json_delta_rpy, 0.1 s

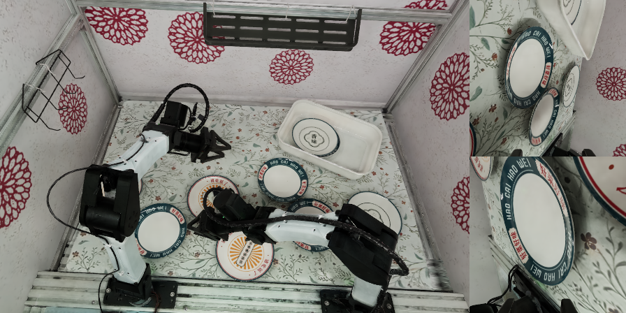R 171 164 84, 4 81 -59, -7 -58 -81, 27. L 390 95 171, 14 -86 -48, 9 -48 87, 38. Camera -117 49 900, 56 1 -83, 5 -100 2

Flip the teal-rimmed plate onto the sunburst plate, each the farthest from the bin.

{"right": {"grip": 0.30}, "left": {"grip": 0.41}}
